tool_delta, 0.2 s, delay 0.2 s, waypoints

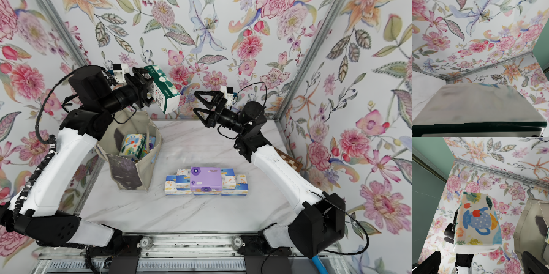R -28 329 420, -88 -23 42, -10 95 31, 94. L -169 283 476, 67 2 74, 28 -93 -23, 77. Camera 793, 0 77 64, 100 0 0

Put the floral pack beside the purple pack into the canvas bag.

R522535405451522463501 L529413461550506539493
